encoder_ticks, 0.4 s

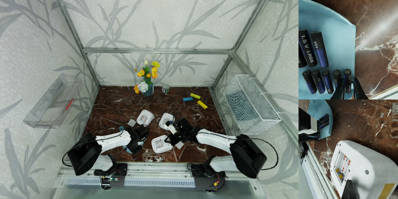R joints 39 79 33 -14 -33 17, 169 -51 64, -1 69 -73, 52 -62 -59, 0. L joints -48 78 36 -48 -1 -4, 122 166 20, -1 1 -100, -70 -71 -1, 15. Camera -131 60 892, 62 1 -78, 1 -100 0
2487,2944,2426,1892,1673,2238,0,1507,2939,2458,1504,2034,2001,15

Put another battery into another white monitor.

2481,2955,2416,1891,1679,2230,0,1507,2942,2457,1511,2034,1999,14
